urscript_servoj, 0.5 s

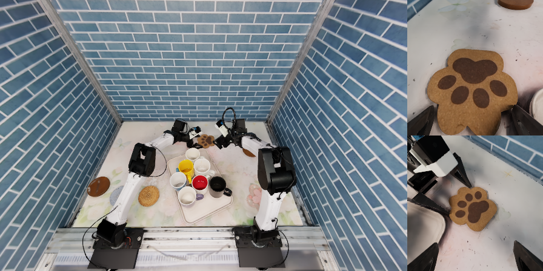R joints 8 114 78 -12 -28 -27, 494 -165 109, 52 54 -66, 71 -70 -1, 86. L joints -20 160 132 -21 46 39, 545 -42 13, 16 -83 -54, -98 -19 0, 93. Camera -56 -60 801, 64 -1 -77, -1 -100 1
servoj([0.1412, 1.9904, 1.3609, -0.2148, -0.4905, -0.4708]) # right
rq_move(22) # right
servoj([-0.3557, 2.8009, 2.3026, -0.3629, 0.8005, 0.6870]) # left
rq_move(2) # left

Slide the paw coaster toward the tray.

rq_move(20) # right
servoj([-0.3530, 2.7491, 2.2902, -0.4149, 0.7687, 0.6690]) # left
rq_move(0) # left
